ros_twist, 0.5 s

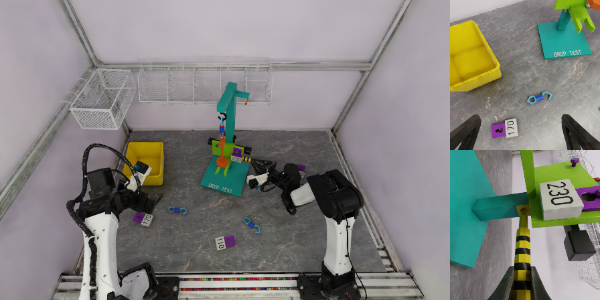R 459 -86 103, 71 70 -8, 16 -5 99, 18. L 266 314 202, 63 -30 -72, -43 -90 1, 93. Camera -102 56 877, 63 -1 -77, -1 -100 1

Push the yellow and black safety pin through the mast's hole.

right_twist: {linear: {x: 0.009, y: 0.028, z: -0.001}, angular: {x: 0.01, y: 0.01, z: -0.02}}
right_gripper: {position: 0.004}
left_twist: {linear: {x: 0.000, y: 0.000, z: 0.000}, angular: {x: 0.00, y: 0.00, z: 0.00}}
left_gripper: {position: 0.093}
